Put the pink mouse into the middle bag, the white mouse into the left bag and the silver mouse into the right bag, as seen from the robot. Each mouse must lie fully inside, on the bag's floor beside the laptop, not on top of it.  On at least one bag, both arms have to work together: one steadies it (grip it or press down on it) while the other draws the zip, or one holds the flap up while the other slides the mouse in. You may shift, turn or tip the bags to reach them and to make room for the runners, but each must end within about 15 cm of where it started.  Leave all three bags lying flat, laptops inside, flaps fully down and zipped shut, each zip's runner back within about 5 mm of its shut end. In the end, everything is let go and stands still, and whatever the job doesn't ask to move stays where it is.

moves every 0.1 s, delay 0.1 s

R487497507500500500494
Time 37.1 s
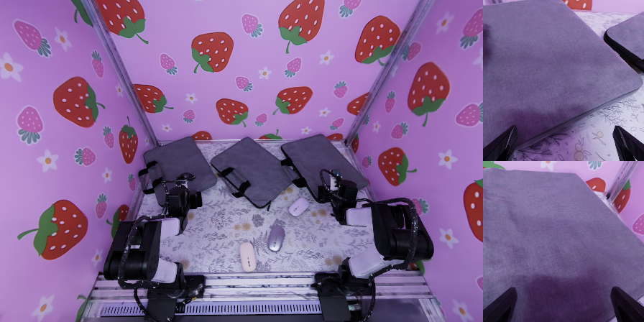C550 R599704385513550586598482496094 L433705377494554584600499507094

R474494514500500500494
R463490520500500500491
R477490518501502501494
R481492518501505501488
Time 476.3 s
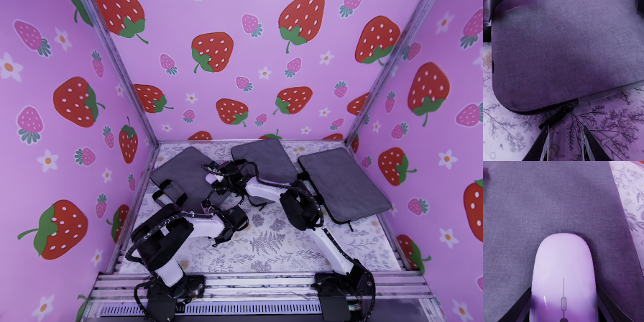C550 R463711395443567548565500576058 L460717349459570558584504554031

R501508497 L502505503
R502511497 L502506503
R502514496 L502506503
R502514496 L502504503
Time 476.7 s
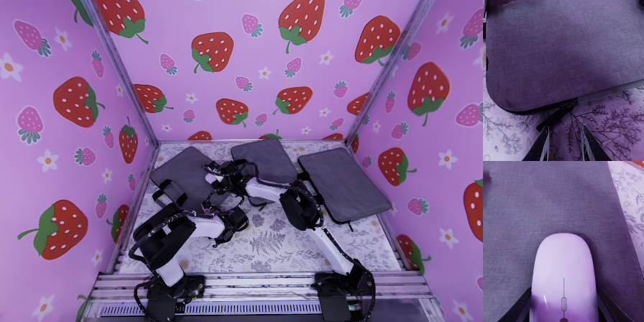C550 R463711396443566549565500576058 L460719349459570558584504554031

R503514496 L501502503
R503514495 L501503502
R503514495 L501502501
R503514495 L501502501
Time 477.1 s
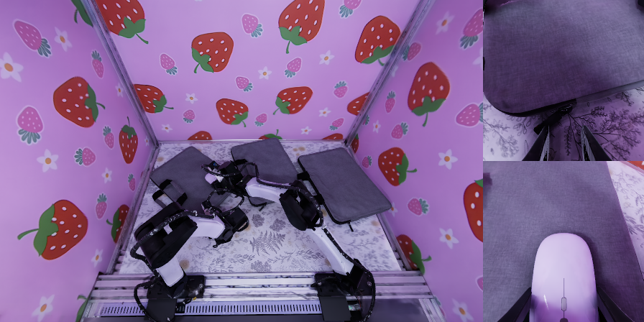C550 R463711396442565549565500576058 L460719350460570559584503554031

R503514495 L501502501
R504514495498499497500 L501502501
R504515494498499497500 L502502500
R504515494497499496500 L502502499
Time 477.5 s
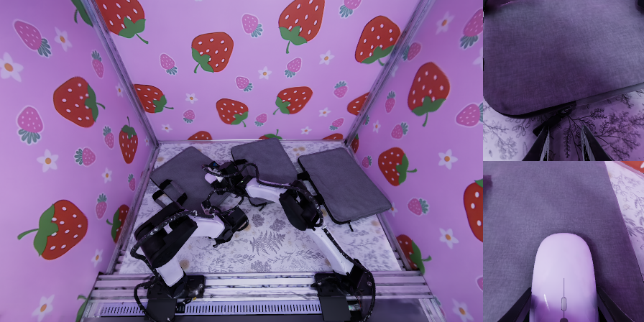C550 R462710396441563550565500576058 L460719350460570559584502555031

R505514494497499496500 L502502499
R505514494497500496500 L502502499
R505514494497500496500 L502502499
R505514494497500496500 L502502499
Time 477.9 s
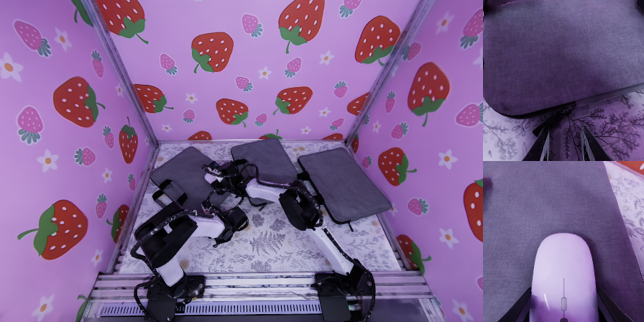C550 R462711396441563551565500576058 L460719350460570559584502555031

R505513494496499496500 L502502499
R505513494496499496500 L502502499
R505513494496500495500 L501498500
R505513495497500495500 L500494500
R505513495497500495500 L498494502
R505513494496500495500 L497494505
R505513494496499496500 L495494507
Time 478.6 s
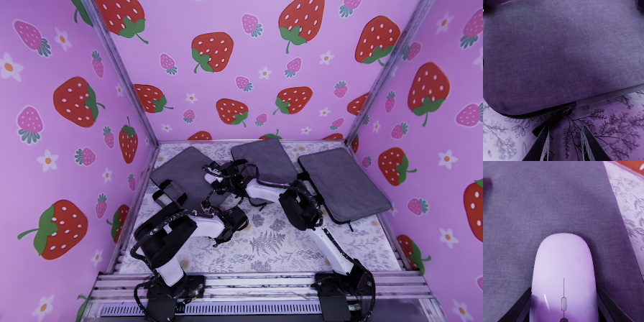C550 R462711396441563551565500576058 L460719351460570559583501556031

R505513494496499496500 L495494508
R505513494496499495500 L497494506500502501494
R505513495497500495500 L498494504500502501494
R505513495497500495500 L499494503501502501488
